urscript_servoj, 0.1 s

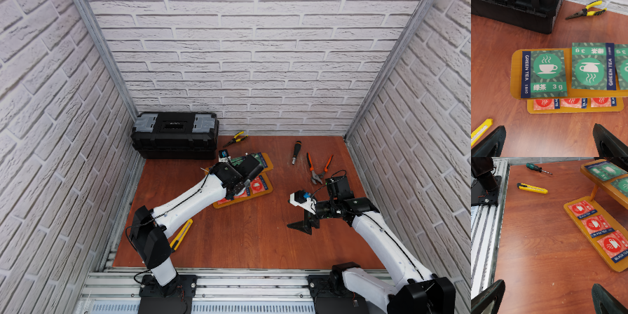R joints 10 62 47 -49 -50 -58, 207 -140 185, 15 80 -58, 98 -19 -1, 89. L joints -48 97 92 -66 -35 -59, 324 95 219, 60 19 -78, 30 -95 0, 88. Camera -115 62 931, 61 0 -79, 0 -100 0
servoj([0.1802, 1.0824, 0.8130, -0.8525, -0.8681, -1.0100]) # right
rq_move(0) # right
servoj([-0.8296, 1.7005, 1.6118, -1.1439, -0.6107, -1.0223]) # left
rq_move(1) # left

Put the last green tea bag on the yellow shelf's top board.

servoj([-0.8579, 1.6983, 1.6249, -1.1896, -0.6528, -1.0633]) # left
rq_move(0) # left
